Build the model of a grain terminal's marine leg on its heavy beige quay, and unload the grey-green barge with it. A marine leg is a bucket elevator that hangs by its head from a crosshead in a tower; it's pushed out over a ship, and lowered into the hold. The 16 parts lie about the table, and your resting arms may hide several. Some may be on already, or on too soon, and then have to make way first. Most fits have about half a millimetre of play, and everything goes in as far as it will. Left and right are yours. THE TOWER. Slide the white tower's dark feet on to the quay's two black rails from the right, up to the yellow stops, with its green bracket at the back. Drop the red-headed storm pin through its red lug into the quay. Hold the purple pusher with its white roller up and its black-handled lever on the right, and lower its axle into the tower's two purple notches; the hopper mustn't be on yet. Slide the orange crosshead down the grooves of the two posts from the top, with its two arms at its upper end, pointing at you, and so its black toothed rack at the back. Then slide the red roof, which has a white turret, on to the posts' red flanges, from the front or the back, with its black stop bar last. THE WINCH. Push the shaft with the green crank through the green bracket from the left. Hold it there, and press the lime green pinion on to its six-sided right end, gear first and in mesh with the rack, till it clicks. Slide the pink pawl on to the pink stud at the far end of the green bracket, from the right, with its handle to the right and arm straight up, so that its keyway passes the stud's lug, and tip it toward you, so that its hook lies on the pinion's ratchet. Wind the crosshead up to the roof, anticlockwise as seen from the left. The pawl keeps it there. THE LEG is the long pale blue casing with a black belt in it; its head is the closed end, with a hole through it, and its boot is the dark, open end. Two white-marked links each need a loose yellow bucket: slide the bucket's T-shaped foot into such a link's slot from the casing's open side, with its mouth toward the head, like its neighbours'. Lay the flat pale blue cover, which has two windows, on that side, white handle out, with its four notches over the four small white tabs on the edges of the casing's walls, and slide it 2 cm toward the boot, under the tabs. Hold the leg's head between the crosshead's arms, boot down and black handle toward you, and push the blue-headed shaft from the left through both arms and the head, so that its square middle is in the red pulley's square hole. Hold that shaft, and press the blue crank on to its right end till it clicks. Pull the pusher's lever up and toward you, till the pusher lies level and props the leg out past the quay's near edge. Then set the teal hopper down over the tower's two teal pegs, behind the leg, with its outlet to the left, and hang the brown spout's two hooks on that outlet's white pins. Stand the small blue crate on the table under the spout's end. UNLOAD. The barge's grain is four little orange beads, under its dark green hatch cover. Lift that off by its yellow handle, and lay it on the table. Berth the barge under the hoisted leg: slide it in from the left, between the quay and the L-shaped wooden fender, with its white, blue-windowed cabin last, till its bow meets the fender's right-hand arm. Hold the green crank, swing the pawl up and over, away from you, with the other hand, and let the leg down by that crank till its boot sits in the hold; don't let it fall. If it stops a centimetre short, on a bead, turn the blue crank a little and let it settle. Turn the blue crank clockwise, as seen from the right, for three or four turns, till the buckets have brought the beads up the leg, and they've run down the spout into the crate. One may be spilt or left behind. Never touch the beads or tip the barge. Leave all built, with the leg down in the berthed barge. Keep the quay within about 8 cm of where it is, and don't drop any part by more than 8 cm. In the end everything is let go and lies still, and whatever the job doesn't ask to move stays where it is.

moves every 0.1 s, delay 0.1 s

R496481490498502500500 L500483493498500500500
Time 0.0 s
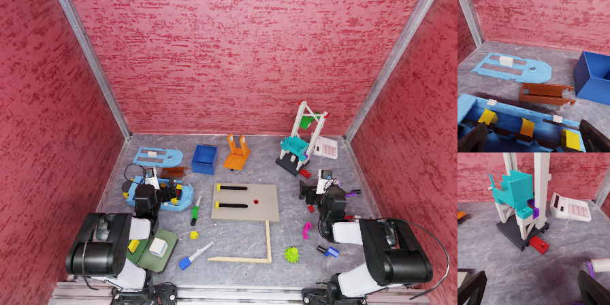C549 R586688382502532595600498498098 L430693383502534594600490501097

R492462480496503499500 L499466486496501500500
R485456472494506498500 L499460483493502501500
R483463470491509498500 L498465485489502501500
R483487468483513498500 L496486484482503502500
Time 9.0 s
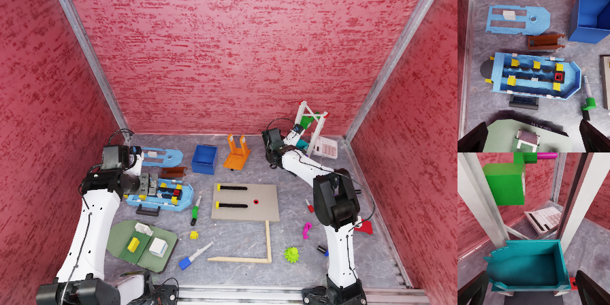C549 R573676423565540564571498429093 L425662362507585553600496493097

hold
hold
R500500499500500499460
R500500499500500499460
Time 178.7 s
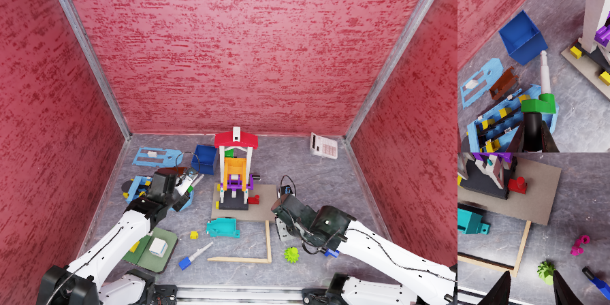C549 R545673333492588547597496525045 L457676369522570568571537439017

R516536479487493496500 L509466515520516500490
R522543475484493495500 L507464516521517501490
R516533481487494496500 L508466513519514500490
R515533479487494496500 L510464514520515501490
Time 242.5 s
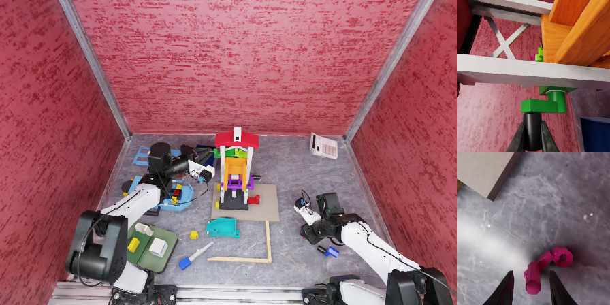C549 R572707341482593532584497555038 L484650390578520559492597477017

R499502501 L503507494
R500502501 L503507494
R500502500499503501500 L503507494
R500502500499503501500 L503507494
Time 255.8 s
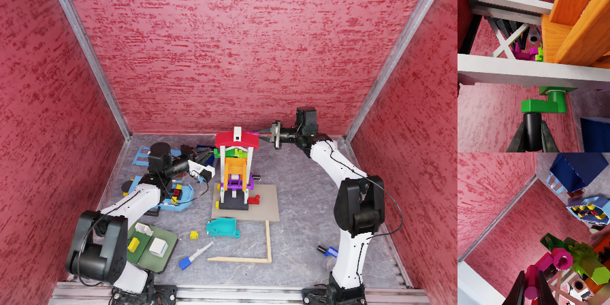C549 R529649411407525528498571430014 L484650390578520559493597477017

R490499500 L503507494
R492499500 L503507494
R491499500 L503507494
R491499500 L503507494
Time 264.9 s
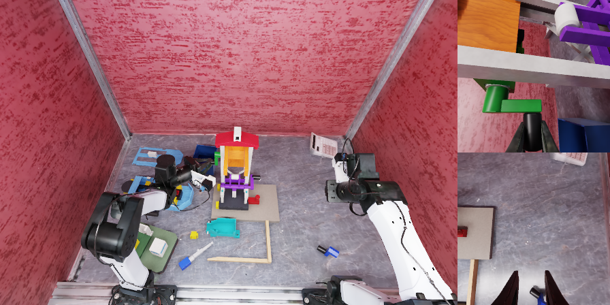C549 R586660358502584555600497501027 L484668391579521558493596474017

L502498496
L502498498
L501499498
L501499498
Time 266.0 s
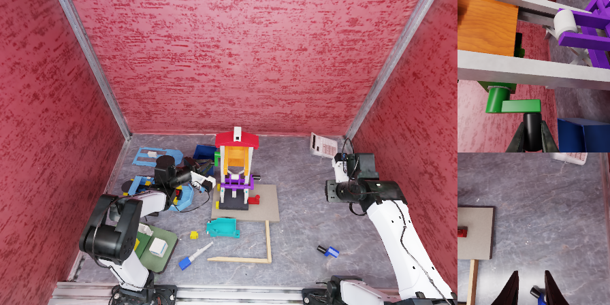C549 R586661358502584554600498500027 L484668390579521558493596474017

L501496496
L501498500
L501499503
L501500506
L501501508
L501501511
L501502514
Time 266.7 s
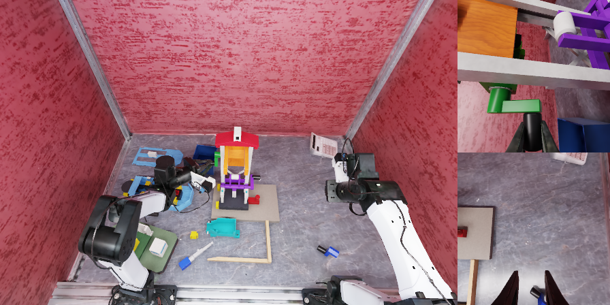C549 R586661358502584554600498500027 L484667390579522558492596475017

L501501516
L501500516
L501500513
L501499510
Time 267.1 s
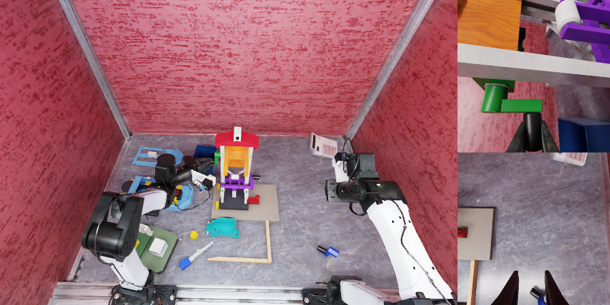C549 R586660358502584555600498500027 L484668393578522558492596474017

L501499508
L501499508
L501499508
L501499508
L501499508
L501499508
L501499504501501500522
L500500500500500500522
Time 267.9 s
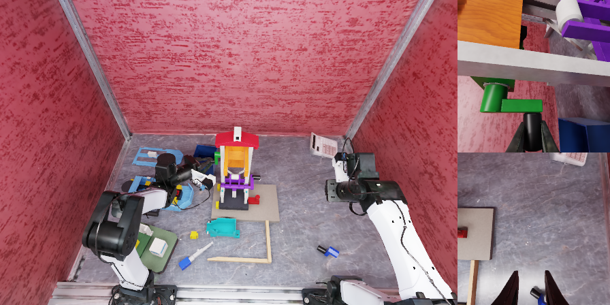C549 R586660358502584555600498500027 L484668393579522558492596474019

L500500500500500500518
L492500506500496500500
L478501507500496500500
L464501507500496501500
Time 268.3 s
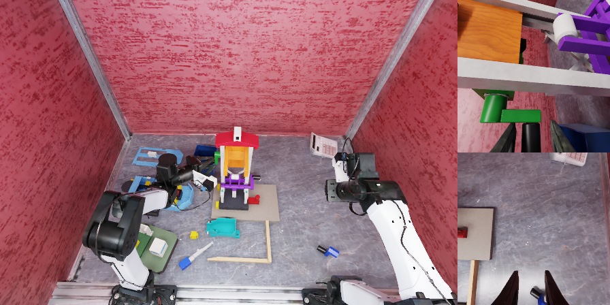C549 R586660358502584555600498500027 L486668391581521555492596474038

L456503503497494502500
L453507501494491504500
L458516495487487508500
L466525488480484512500
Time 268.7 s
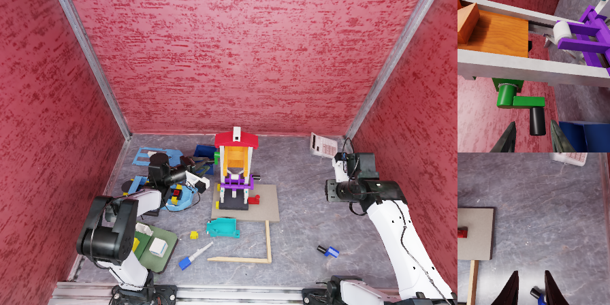C549 R586660358502584555600498500027 L481666388584520551492597475038

L471533483475482514500
L470540481472480516500
L470547481470479518500
L470552479468479519500
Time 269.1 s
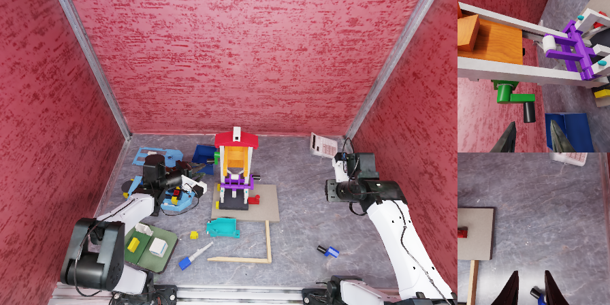C549 R586660358502584555600498500027 L478666380579535551485591461038

L469552477468479520500
L468550476468479521500
L467546475469479522500
L467542475470479522500
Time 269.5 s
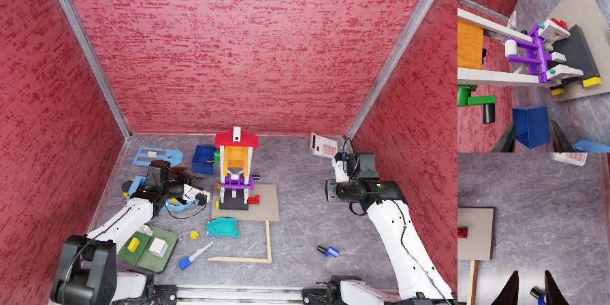C549 R586660358502584555600498500027 L478675370569557544478575438038

L467537475472479522500
L467534475473479522500
L467533474473480522500
L466531474473480522500
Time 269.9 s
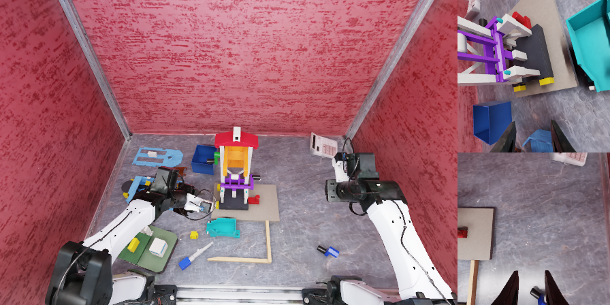C549 R586660358502584555600498500027 L477683362558574534474556422038

L466530473474480522500
L466530471474481523500
L467530472474482523500
L468527476477483522500
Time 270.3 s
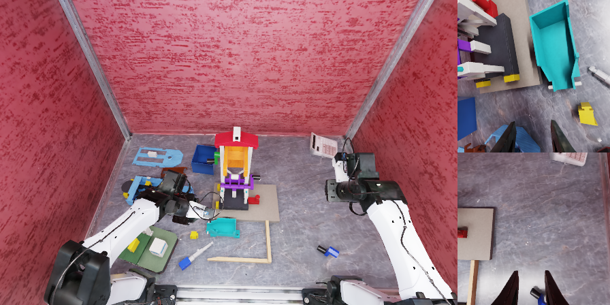C549 R586660358502584555600498500027 L475690351544588517475530408038

L469523481480485520500
L471517489486487517500
L472513493489489516500
L474512494491490516500
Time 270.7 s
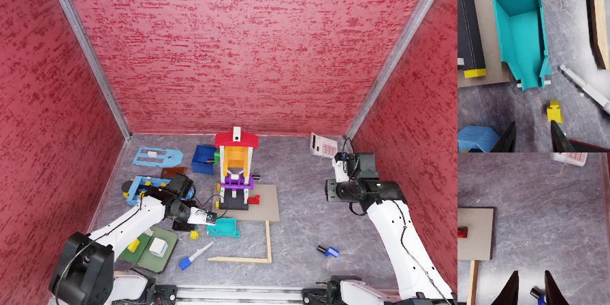C549 R586660358502584555600498500027 L473696344534594504480511403038

L475512494491491516500
L475512495491491515500
L474511497492491515500
L475510497492492515500
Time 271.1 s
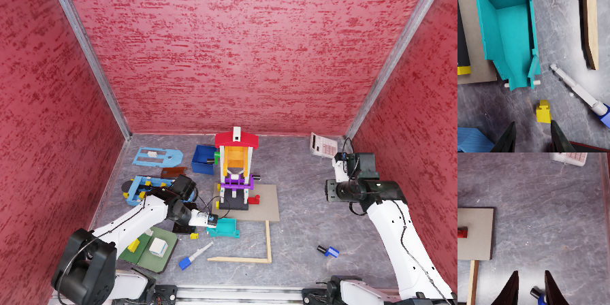C549 R586660358502584555600498500027 L473698342531595499482505402038

L476509496493492515500
L476508498494493514500
L476507500495493513500
L476507503497494512500
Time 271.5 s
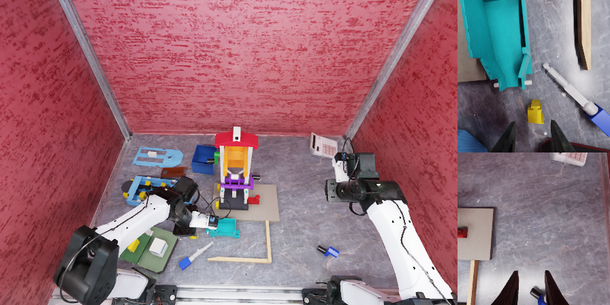C549 R586660358502584555600498500027 L473699340528596494484499401038

L476506504497494512500
L477506504498495512500
L477506504498495512500
L480505504498496510500
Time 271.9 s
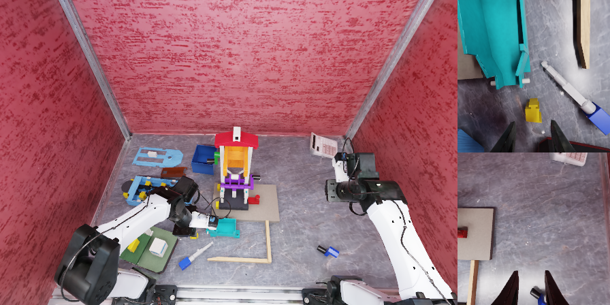C549 R586660358502584555600498500027 L472700339525597493485497401038

L483503504499496508500
L487501504500497506500
L493501502501499504500
L497501501
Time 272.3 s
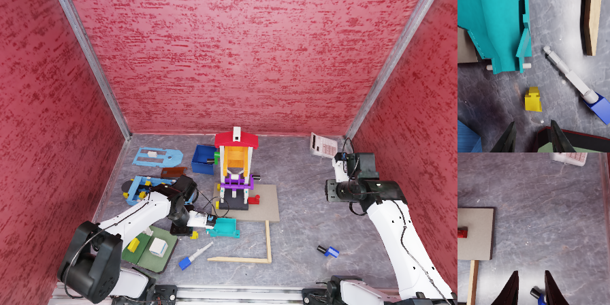C549 R586660358502584555600498500027 L468701340518598492489494401038

hold
hold
hold
hold
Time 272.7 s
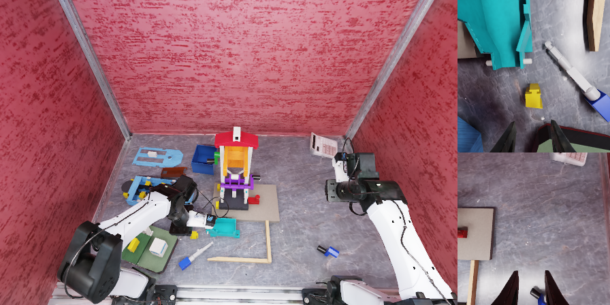C549 R586660358502584555600498500027 L467701340517598493489495401038

L502509500
L502516500
L502520500500499500500
L502521498
L503518499
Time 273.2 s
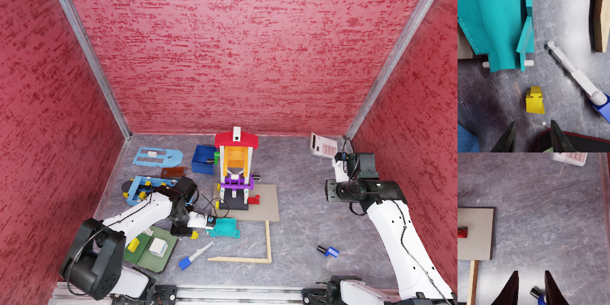C549 R586660358502584555600498500027 L467704341517598493490494401038

L504516499
L503515499
L503513498
L502512497
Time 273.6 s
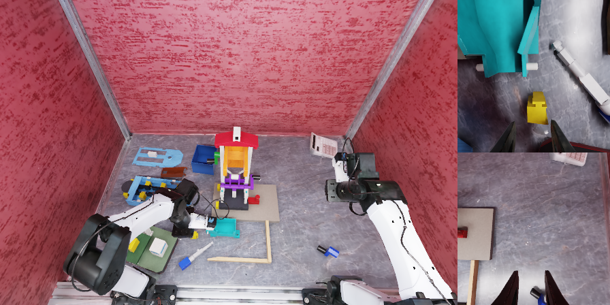C549 R586660358502584555600498500027 L467707341517598493492495401038

L502511496
L502511496
L502511496
L501509496
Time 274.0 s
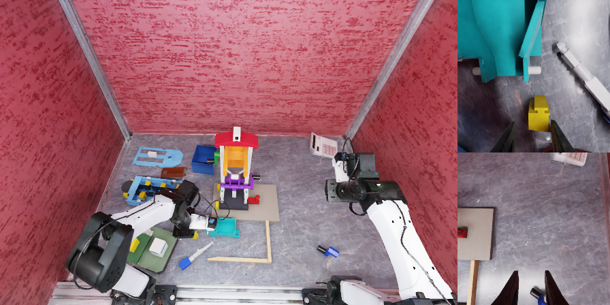C549 R586660358502584555600498500027 L468710342517598494492495400038

L501507495
L501506495
L500506494
L500506494499501500463
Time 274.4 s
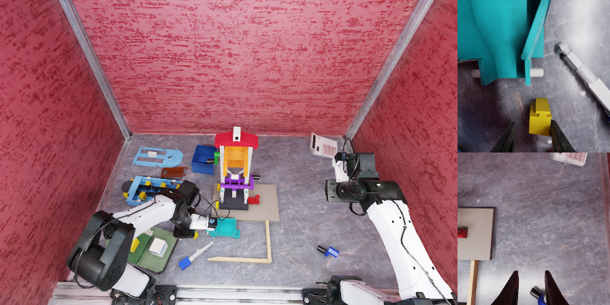C549 R586660358502584555600498500027 L468710342517598494492496400038

L500504495499501500463
L501502498499501500481
L500502497499501500481
L500502497499501500481
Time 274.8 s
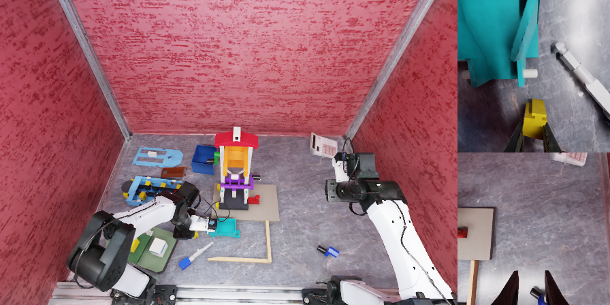C549 R586660358502584555600498500027 L468711341517598494491495400021

L501502498
L501502498
L500502498
L500502498
L500502498
L500502498
L500502497
L500502498
L500488497
L500473497
L496465502499496500490
L494459510501491499490
L487464517503484499490
L480472519501477499490
